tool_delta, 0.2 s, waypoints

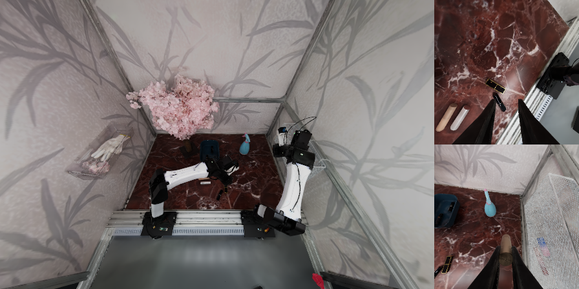R 349 536 427, 6 66 75, 99 -14 5, 19. L 88 743 318, 45 89 7, 57 -23 -79, 36. Camera 899, 1 77 64, 100 -2 0

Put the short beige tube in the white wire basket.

R531549484481502489486 L471496518509491487501
